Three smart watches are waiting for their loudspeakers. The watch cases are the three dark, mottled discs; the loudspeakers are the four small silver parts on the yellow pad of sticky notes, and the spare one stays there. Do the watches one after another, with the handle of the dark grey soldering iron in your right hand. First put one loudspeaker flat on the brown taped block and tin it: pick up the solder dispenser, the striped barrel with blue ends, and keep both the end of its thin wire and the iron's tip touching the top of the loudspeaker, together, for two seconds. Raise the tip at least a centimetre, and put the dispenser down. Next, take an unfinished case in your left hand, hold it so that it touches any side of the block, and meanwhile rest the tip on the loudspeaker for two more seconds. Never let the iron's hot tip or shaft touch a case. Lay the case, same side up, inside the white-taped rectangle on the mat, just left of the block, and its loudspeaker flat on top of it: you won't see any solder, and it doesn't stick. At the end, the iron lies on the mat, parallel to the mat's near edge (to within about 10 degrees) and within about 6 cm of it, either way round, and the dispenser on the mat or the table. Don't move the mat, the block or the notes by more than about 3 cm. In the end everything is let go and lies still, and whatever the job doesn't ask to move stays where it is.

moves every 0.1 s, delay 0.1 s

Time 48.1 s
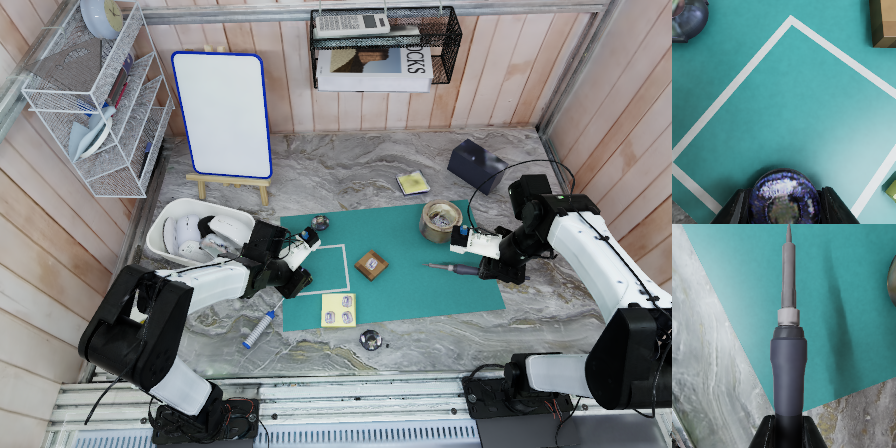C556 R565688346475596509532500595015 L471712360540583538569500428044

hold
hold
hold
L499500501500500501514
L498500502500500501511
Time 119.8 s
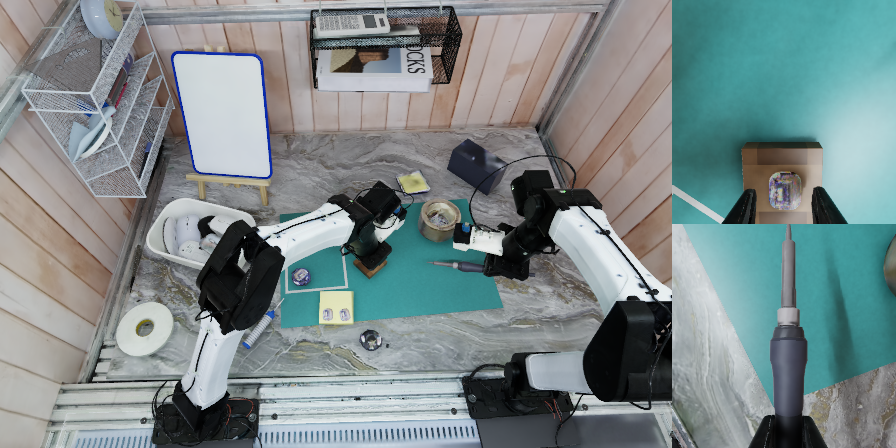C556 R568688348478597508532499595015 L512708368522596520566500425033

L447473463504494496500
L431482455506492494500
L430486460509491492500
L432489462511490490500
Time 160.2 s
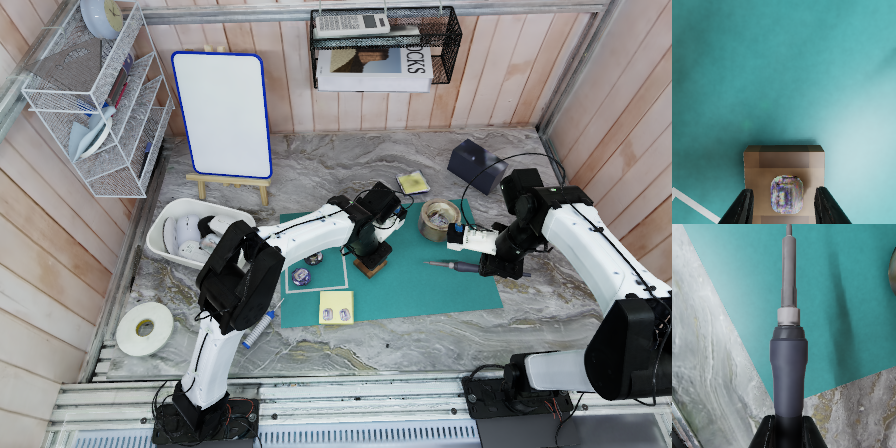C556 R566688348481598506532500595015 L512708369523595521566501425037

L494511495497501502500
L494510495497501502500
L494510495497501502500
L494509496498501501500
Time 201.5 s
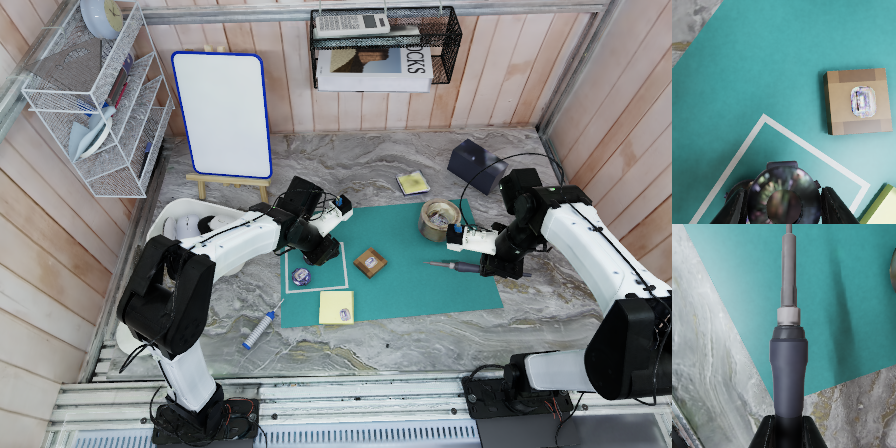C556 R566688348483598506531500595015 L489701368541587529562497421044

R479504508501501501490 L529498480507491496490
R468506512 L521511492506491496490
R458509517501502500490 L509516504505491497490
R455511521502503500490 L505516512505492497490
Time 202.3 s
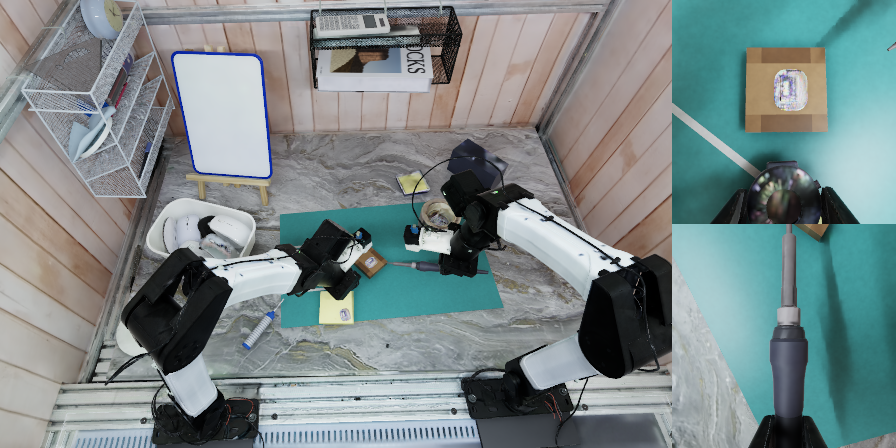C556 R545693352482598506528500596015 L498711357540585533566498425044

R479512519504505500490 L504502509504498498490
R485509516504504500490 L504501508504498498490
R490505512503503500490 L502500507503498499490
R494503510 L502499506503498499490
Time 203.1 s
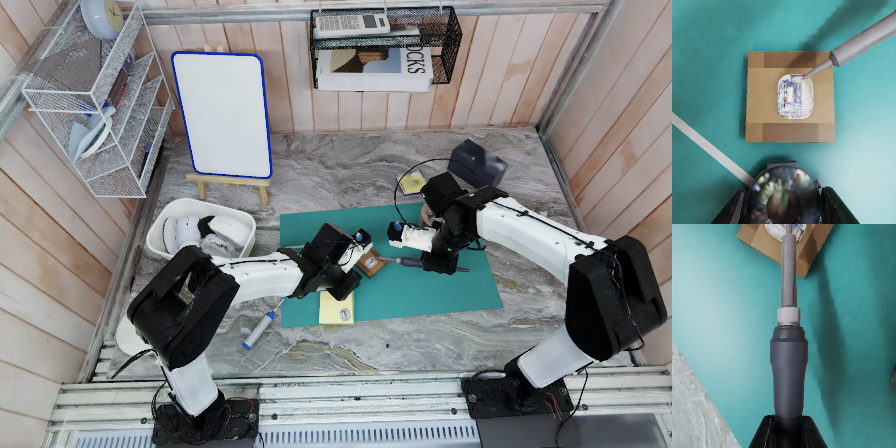C556 R539697356482598509532497595015 L499712358541584536567499426044

R496501505 L501498503
R497498504 L501499502
R498497503
R499498502
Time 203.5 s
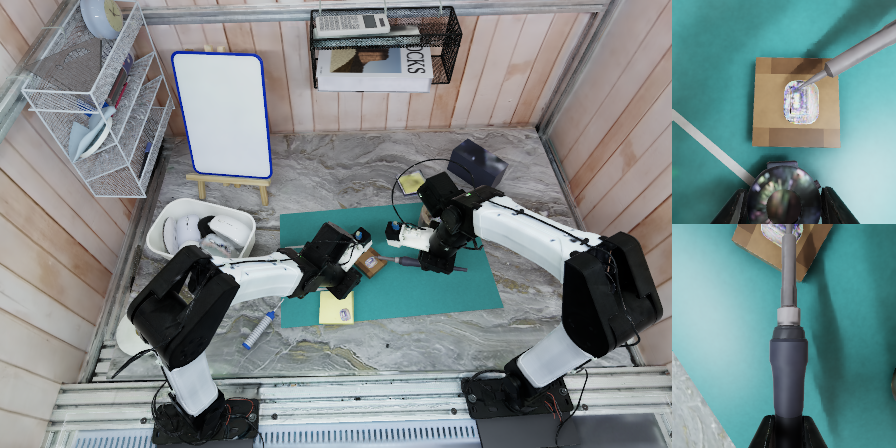C556 R538698357483598509533497594015 L499712359541583538568500427044

hold
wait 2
L501502500
L502504501
L502505501
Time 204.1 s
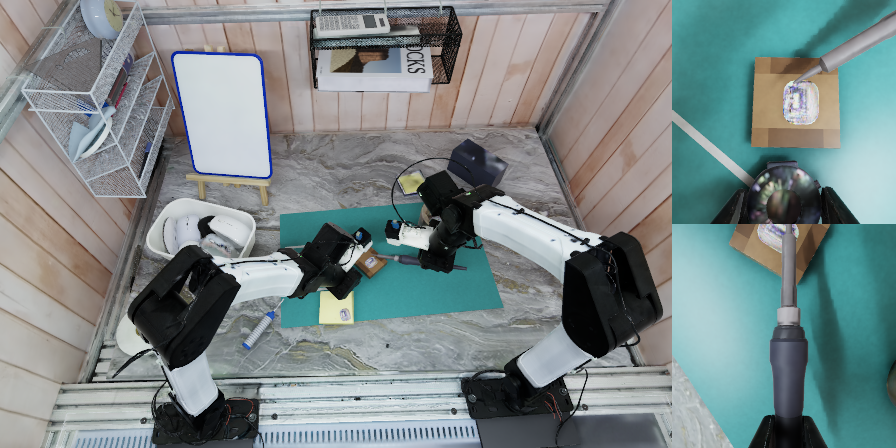C556 R538698357483598510533496594015 L499712359541583538568500427044

L503504502
L504501503
L505500504
R501504499499500500490 L505500504
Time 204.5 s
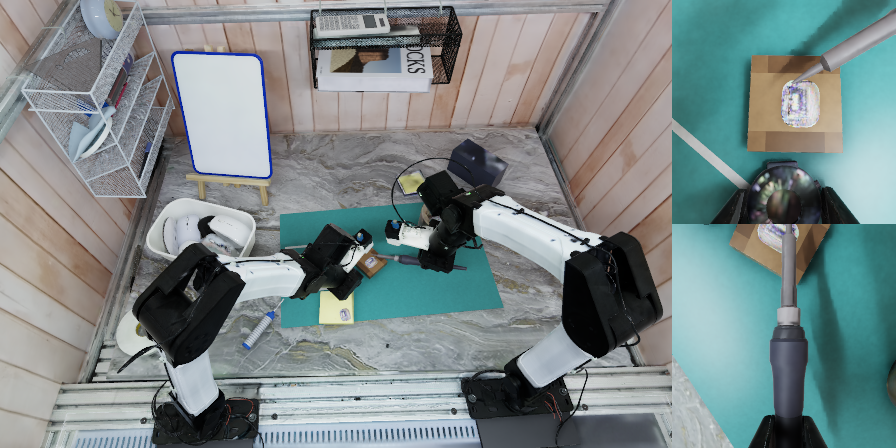C556 R538698357483598510533496594015 L500714359541583538568500427044

R502508499497500499490 L505499504
R502511499496500498490 L504499503
R502512498496500498490 L503498502499501500490
R502508499 L502498502
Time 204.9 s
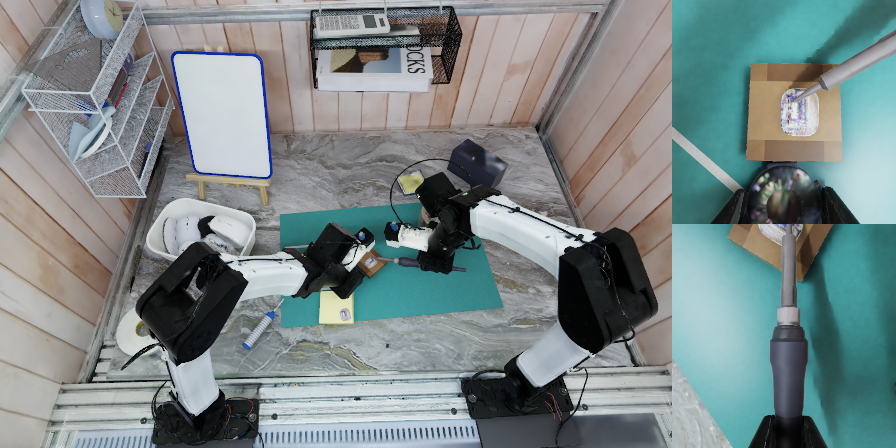C556 R538700357484598507533498594015 L501714360541583538568500427044

R502505499498500499490 L502497501
R502504500 L501497501
R502503499 L501497501
R502502499 L501498501
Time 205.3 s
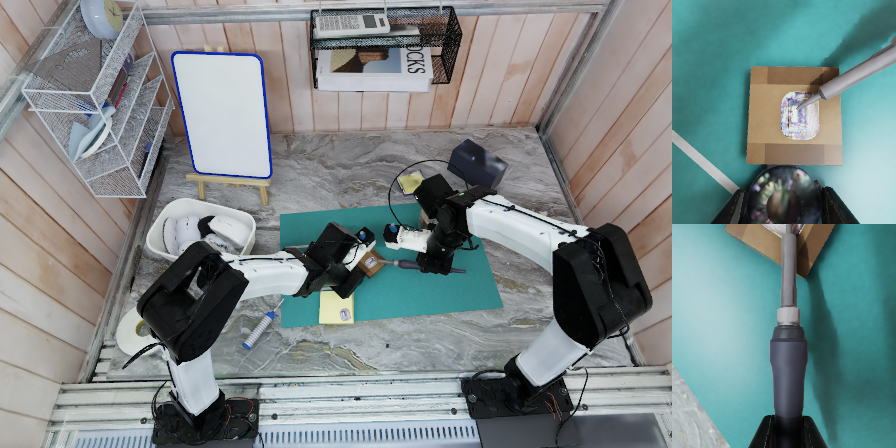C556 R538702357485599505533500595015 L501714360541583538568500427044

R502502499 L500498500
R502502499
R502502499
R502502499
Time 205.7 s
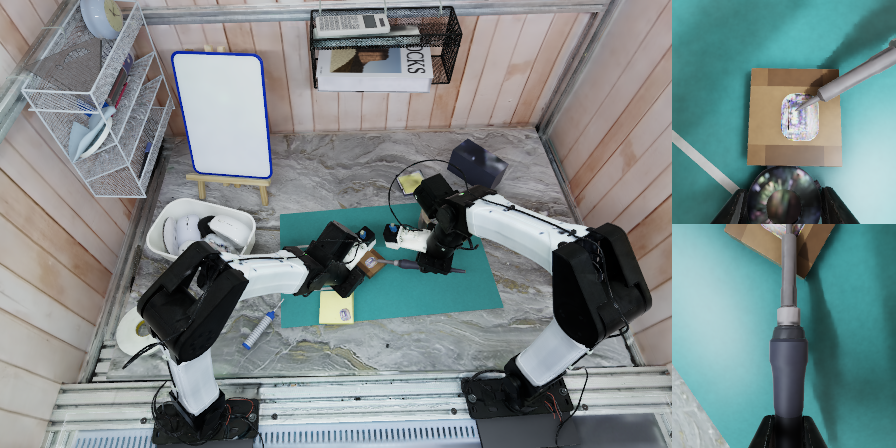C556 R538702357485599505533500595015 L501713361541583538568500427044

R501502499
R501502498
R501502498
R501501499
R500501498
R500501498
R501502498 L501498501
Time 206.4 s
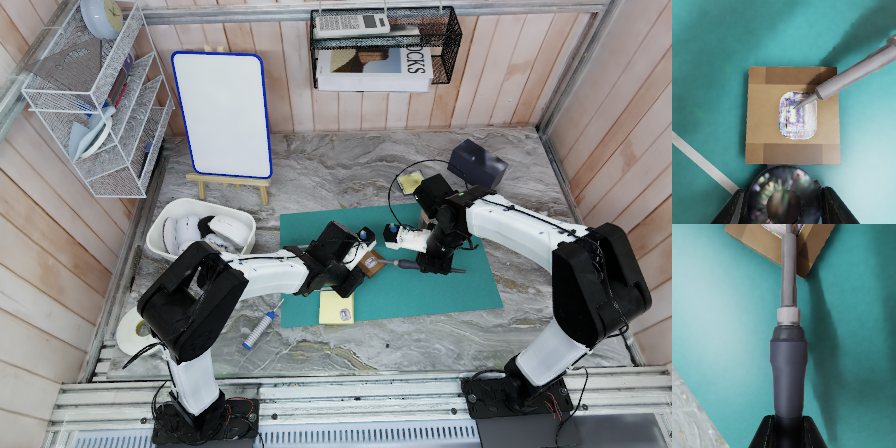C556 R538702357485599505533500595015 L501713360541584537567500426043

R501502499 L502498502
R501502499 L502498502
R501503498 L501499501501500500490
R501503498
R501502498 L501499502
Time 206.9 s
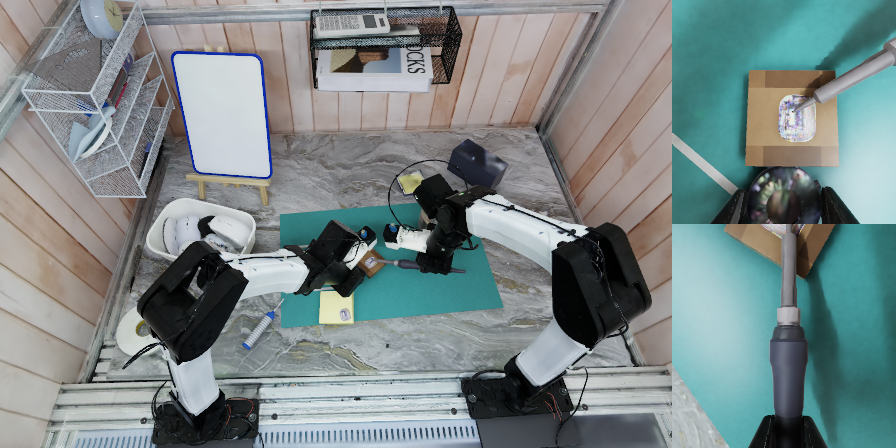C556 R538702357485599505533500595015 L501713360541584537567500426043

R501502498 L500499502
R501502498 L500499502
R501502498
R501502498
R501501498
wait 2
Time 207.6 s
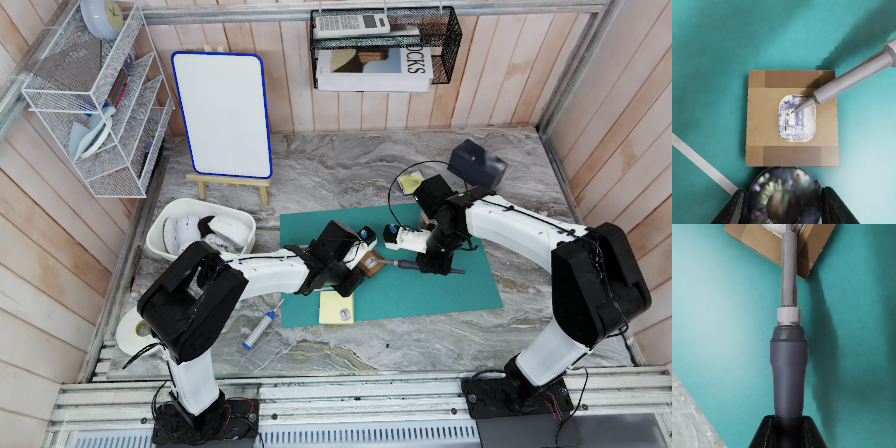C556 R538702357485599506532500595015 L501713360541584537567500426043

hold
L501499501
L502498502
L502498502
L502498502
L502498502
L502498502
L502498503
L502498502
L502498502
L502498502
L502498503
L502498502
L501498502
L501498501
hold
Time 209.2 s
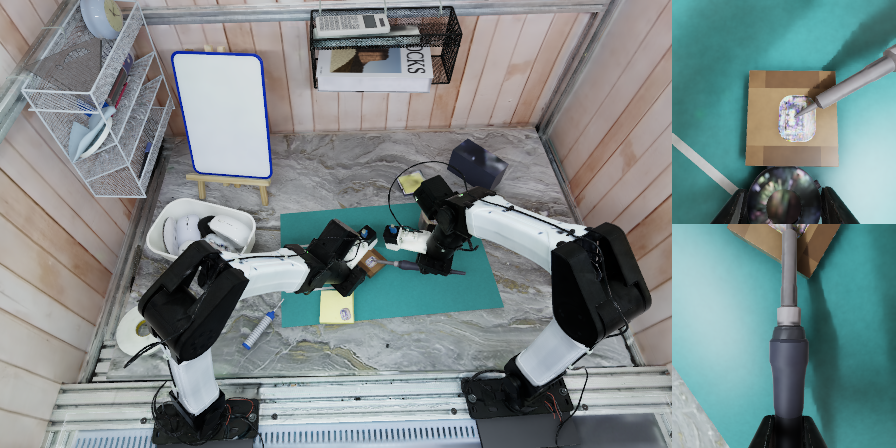C556 R539702356485599505532500595015 L502713361541583537567500426043

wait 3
L500499501501500499490
R499499502
R499500502
R499499502
R499499502
R499499502
R499499502
R499499502
R499499502 L499501498
R499500502 L498502497
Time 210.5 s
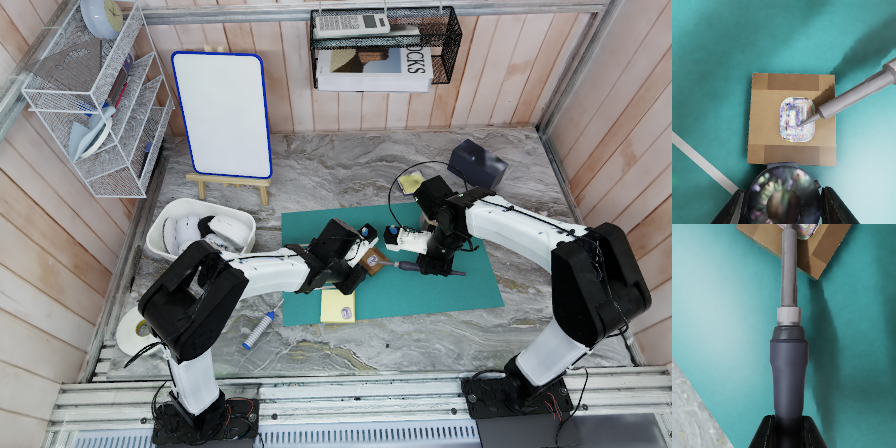C556 R539702356486599504532501595015 L503712362542582538567500426043

R499499503 L498503497
R499499503 L497502497
R499500502 L497502497
R499500502 L497502497
L498502497
L498502497
L498502497
L497502498
L497502498
L497502498
L498502497
L498502497
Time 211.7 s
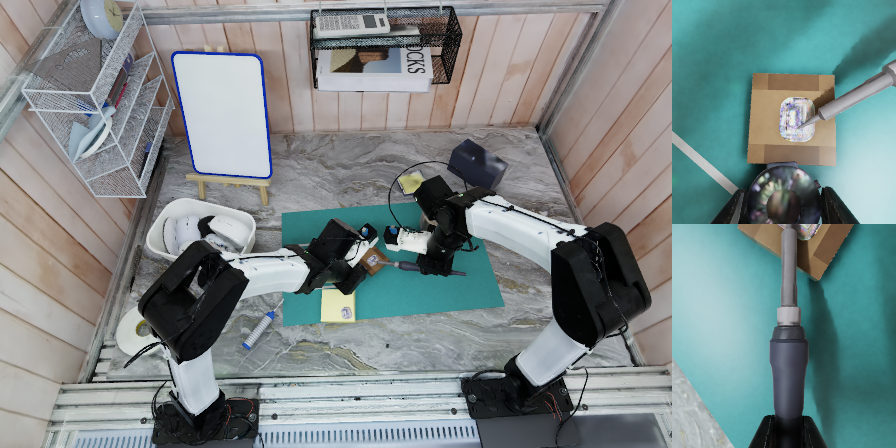C556 R539702356486599504532501595015 L503712362542582539567500426043

L498501498
hold
hold
hold
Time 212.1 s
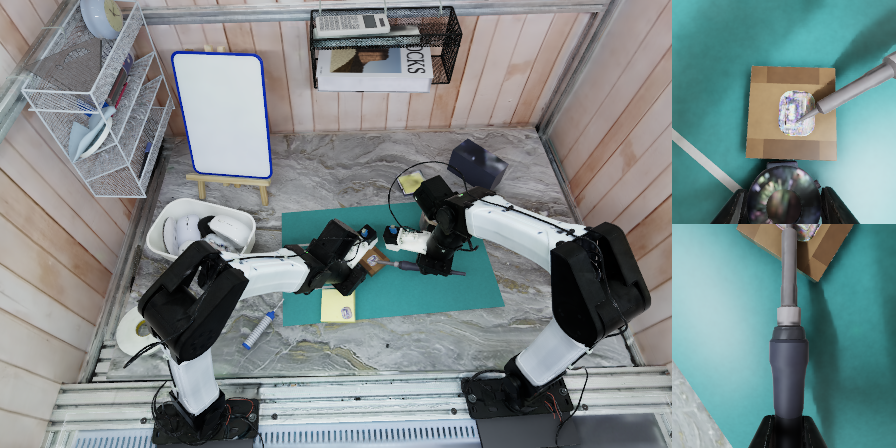C556 R539703356485599505532500595015 L502712361542583538567500426043

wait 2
L501501501
L502502501
L502503501
L503503502
L503503503
L504503503
L504503503
L504503503
L504503503
L504502503
L504502503
L504502503
L504501503
L503500502
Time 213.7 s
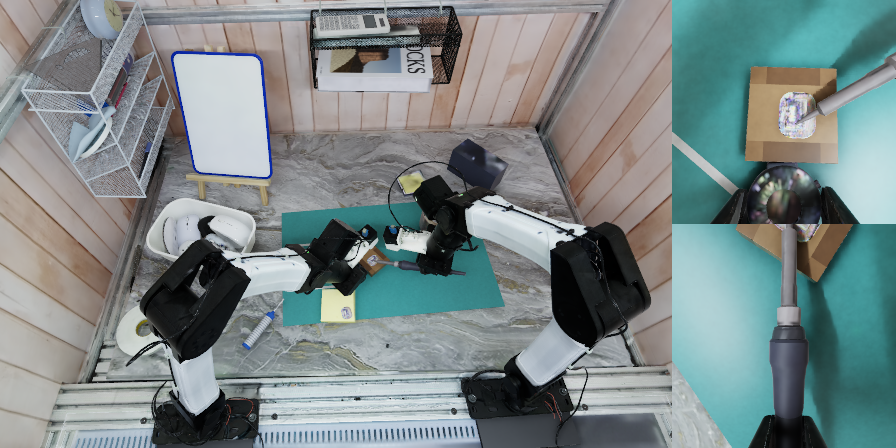C556 R539703356485599505532500595015 L502713362541583537567500426043

L502499501
L502499501
hold
hold
hold
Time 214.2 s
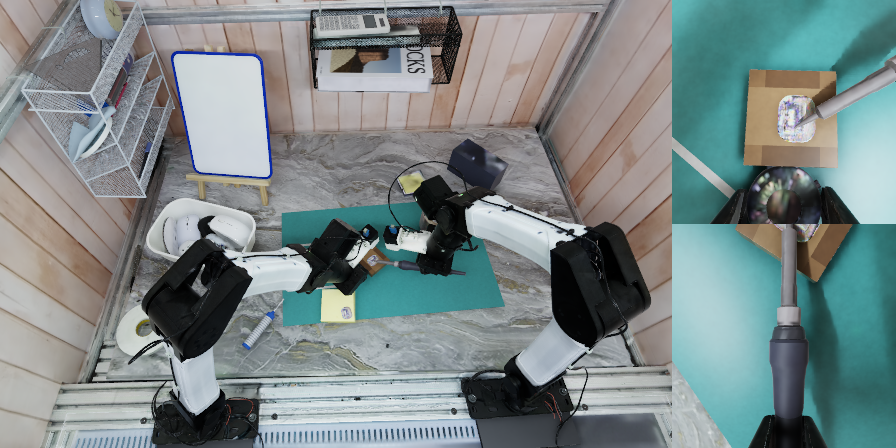C556 R539703357485599505532500595015 L503713362541583537567500426043

hold
hold
hold
hold
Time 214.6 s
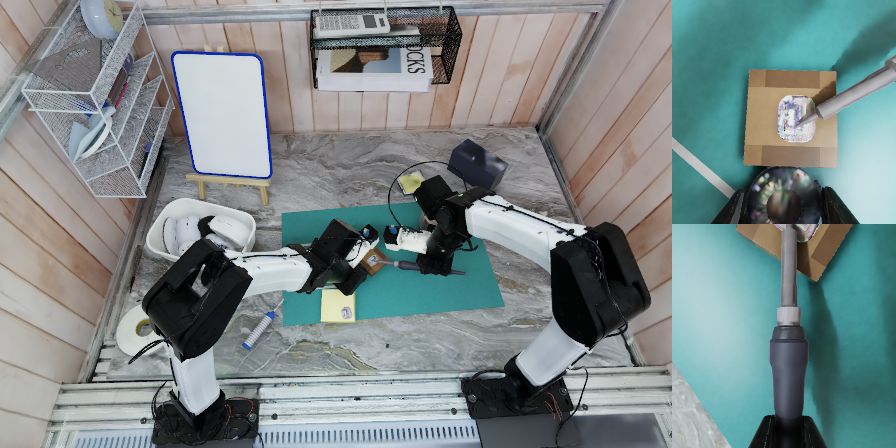C556 R539703357485599505532500595015 L503713362541583537567500426043

hold
hold
hold
hold
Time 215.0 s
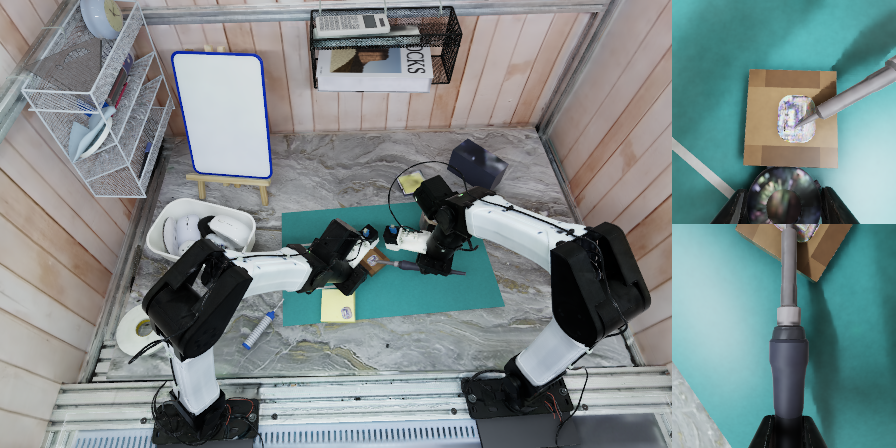C556 R539703357485599505532500595015 L503713362541583537567500426043

hold
hold
hold
hold
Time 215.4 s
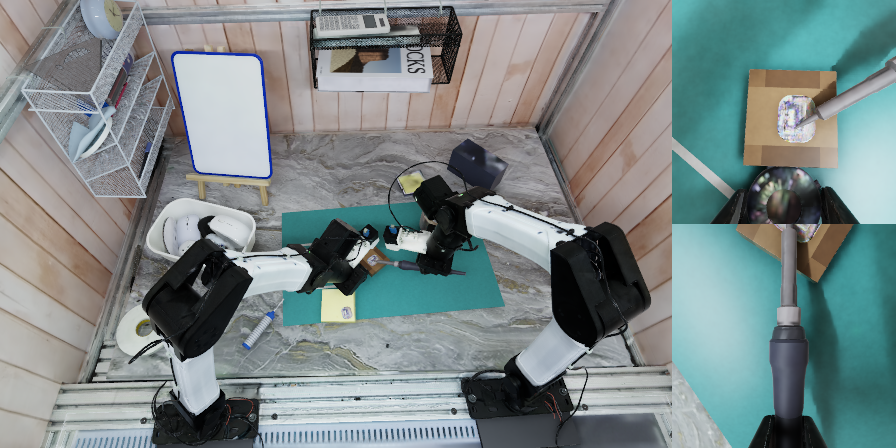C556 R539703357485599505532500595015 L503713362541583538567500426043

hold
hold
hold
hold
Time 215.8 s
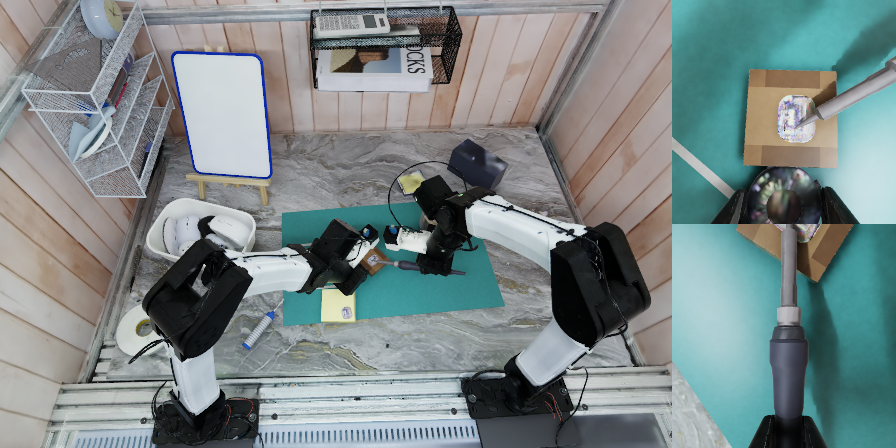C556 R539703357485599505532500595015 L503713362541583538567500426043

hold
hold
hold
hold
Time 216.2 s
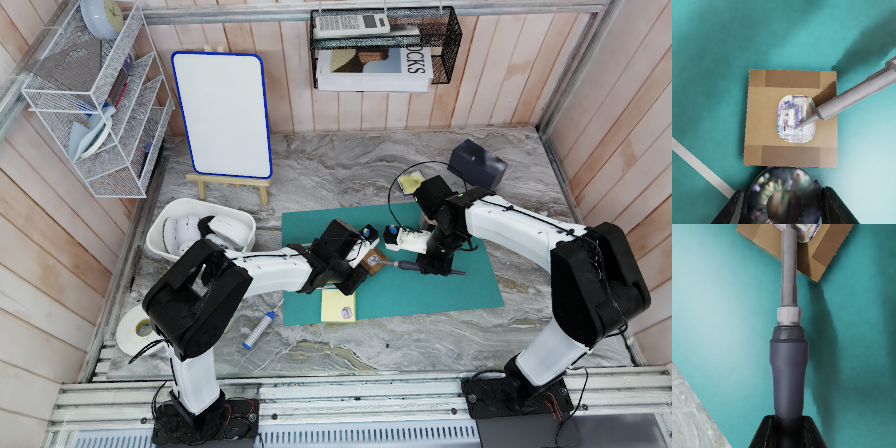C556 R539703357485599505532500595015 L503713362541583538567500426043

hold
R499497500501499501490 L496495497
R498495500 L492491494
R498489501503500502490 L487478491
R498484503505500503490 L482466489501500499490
R497476504508500505490 L472466497503500498490
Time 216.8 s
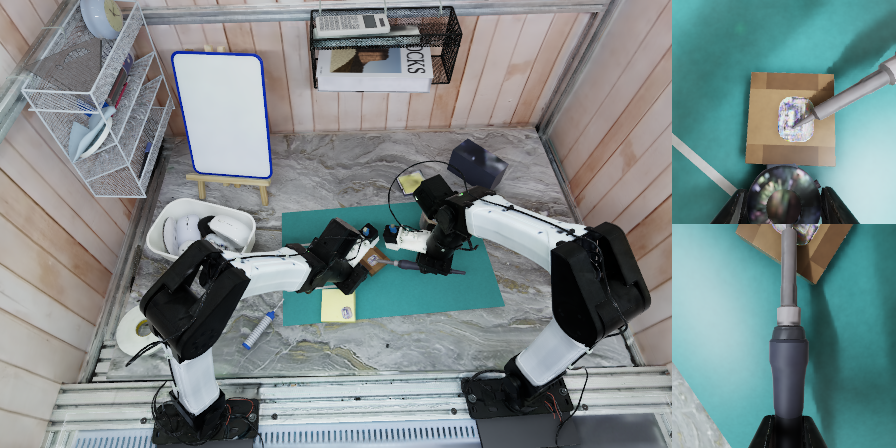C556 R538702357485599505532500595015 L503710362543582539567500426043

R497470505511500506490 L462478503504500498490
R500471504510500505490 L457506504
R504475502508500504490 L461524501497501504490
R514483498503499502490 L476528493495504504490
